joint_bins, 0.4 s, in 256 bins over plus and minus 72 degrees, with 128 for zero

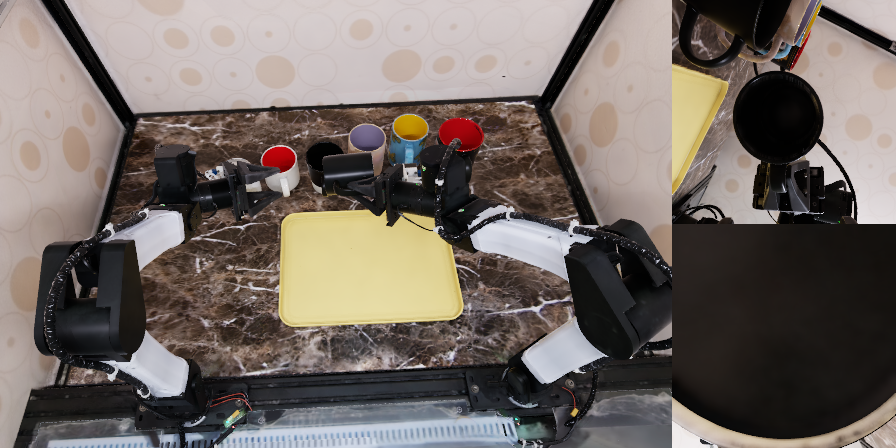R joints 29 90 48 20 -31 99, 350 -18 179, 45 83 -32, -47 -9 -88, 15. L joints -2 95 49 16 66 -88, 374 140 179, 33 -92 -20, 46 -3 89, 45. Camera -111 33 837, 51 -1 -86, -5 -100 -2

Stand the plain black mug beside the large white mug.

128 127 129 133 126 128 0 128 128 128 129 128 128 126
